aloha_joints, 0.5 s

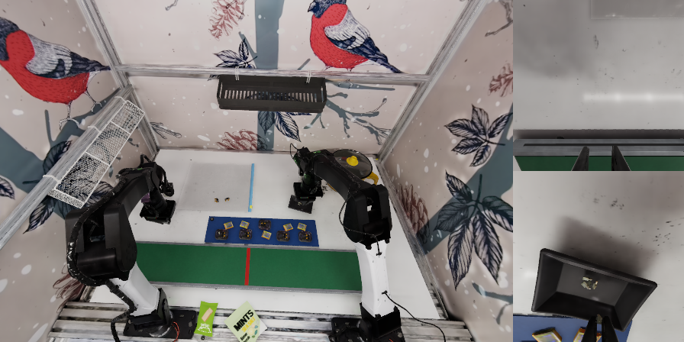R joints 20 132 114 -73 1 16, 418 -153 55, -1 -1 -100, 7 -100 0, 3. L joints 12 99 71 -62 1 11, 297 364 78, -1 0 -100, 0 -100 0, 20. Camera -82 29 809, 66 2 -75, 4 -100 1
[0.206, 1.723, 1.236, -1.086, 0.016, 0.199, 0.21, 0.357, 2.306, 1.996, -1.274, 0.012, 0.273, 0.03]

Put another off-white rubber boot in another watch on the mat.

[0.206, 1.723, 1.236, -1.086, 0.016, 0.199, 0.21, 0.357, 2.298, 1.987, -1.265, 0.013, 0.273, 0.00]
